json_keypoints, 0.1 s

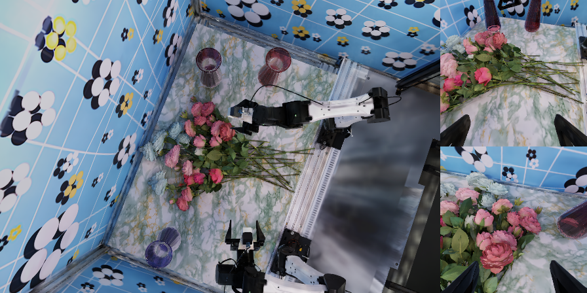R 414 -140 218, 75 18 -63, 24 -97 1, 76. L 245 217 220, 31 -83 -47, -94 -35 0, 92. Camera 405 40 1210, 2 -6 -100, -93 -36 0
{"right": {"points": [323.6, -161.7, 294.2, 402.2, -93.5, 217.6, 425.4, -186.6, 218.6]}, "left": {"points": [208.2, 316.1, 276.2, 192.6, 197.4, 219.7, 297.5, 236.3, 219.7]}}

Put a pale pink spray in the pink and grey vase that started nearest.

{"right": {"points": [315.3, -138.9, 299.1, 379.3, -79.7, 205.7, 400.9, -164.6, 207.8]}, "left": {"points": [208.1, 316.1, 276.1, 192.2, 197.4, 219.4, 297.6, 236.5, 219.4]}}
